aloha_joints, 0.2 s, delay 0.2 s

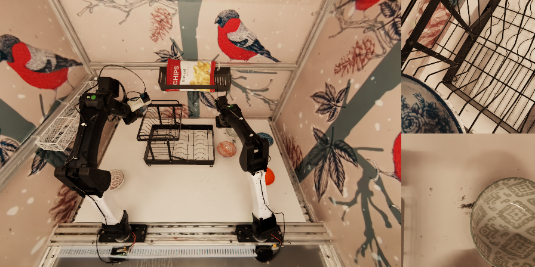R joints 17 134 133 -61 17 11, 547 -186 147, 49 -15 -86, -1 -99 17, 33. L joints 0 103 125 -74 20 56, 427 245 338, 57 -32 -75, -77 -52 -36, 6. Camera -139 -32 861, 65 -1 -76, 0 -100 1
[0.000, 1.792, 2.178, -1.287, 0.344, 0.976, 0.07, 0.295, 2.346, 2.316, -1.067, 0.295, 0.185, 0.36]

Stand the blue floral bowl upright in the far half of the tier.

[-0.147, 1.916, 2.353, -1.310, 0.305, 1.055, 0.00, 0.280, 2.385, 2.292, -1.020, 0.324, 0.149, 0.37]
